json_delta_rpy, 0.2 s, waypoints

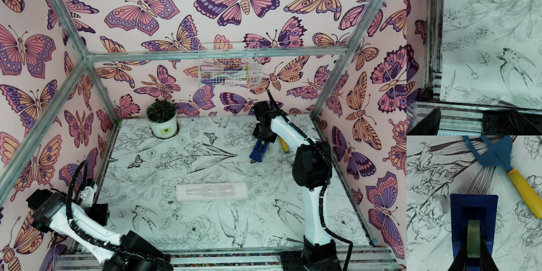R 513 -230 85, 34 -20 -92, -50 -86 0, 12. L 129 446 166, 33 3 -94, 8 -100 0, 79. Camera -121 65 889, 64 0 -77, -2 -100 -2

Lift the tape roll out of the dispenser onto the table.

{"right": {"position": {"x": -1.4, "y": -0.1, "z": 32.5}, "rotation": {"roll": 0.1, "pitch": 0.3, "yaw": 0.0}, "grip": 0.09}, "left": {"position": {"x": 0.1, "y": 0.2, "z": 0.1}, "rotation": {"roll": 0.1, "pitch": 0.0, "yaw": 0.0}, "grip": 0.88}}
